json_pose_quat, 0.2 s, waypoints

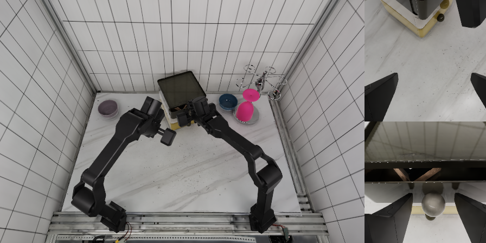R 472 -19 190, 74 31 -60, 38 -93 -2, 49. L 325 129 254, 42 -21 -88, -48 -88 -2, 86. Camera -102 30 992, 54 0 -84, 0 -100 0
{"right": {"position": [0.472, -0.019, 0.190], "rotation": [0.094, -0.879, -0.168, -0.437], "gripper": 0.049}, "left": {"position": [0.325, 0.129, 0.254], "rotation": [0.050, 0.940, -0.240, 0.237], "gripper": 0.086}}

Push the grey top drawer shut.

{"right": {"position": [0.489, -0.012, 0.192], "rotation": [0.093, -0.876, -0.168, -0.442], "gripper": 0.050}}
